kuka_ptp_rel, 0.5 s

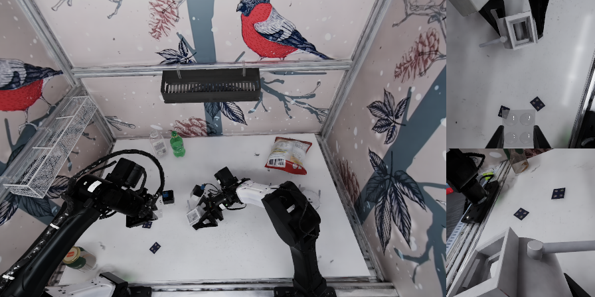R joints 37 116 71 -20 -63 -37, 246 59 94, -38 83 -40, 88 21 -42, 78. L joints -23 70 75 -78 12 54, 205 180 228, 17 -30 -94, -97 -21 -11, 27. Camera -97 -62 895, 65 2 -76, 0 -100 -3

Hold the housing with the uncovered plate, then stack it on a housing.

R: PTP_REL {A1 -2.97, A2 -0.27, A3 -16.80, A4 46.28, A5 -5.95, A6 35.70}
R: GRIP(65.9)
L: PTP_REL {A1 -10.19, A2 13.80, A3 10.35, A4 1.06, A5 -1.61, A6 -10.27}
L: GRIP(23.0)
